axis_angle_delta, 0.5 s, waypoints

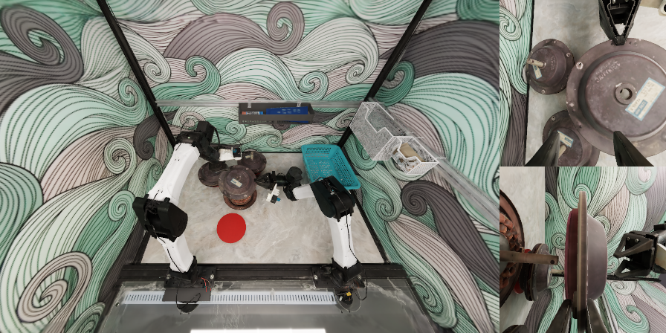R 384 24 163, -7 100 6, -12 -7 99, 11. L 406 162 267, 30 -46 -84, -95 -5 -31, 53. Camera -55 60 795, 65 0 -76, 0 -100 0

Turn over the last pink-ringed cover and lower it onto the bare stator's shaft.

right position: -0.2 -0.4 -4.1; rotation: -0.32 0.92 -0.22 7.6; gripper: 0.0
left position: 0.0 0.0 0.0; rotation: 0.23 -0.84 -0.49 0.1; gripper: 5.4
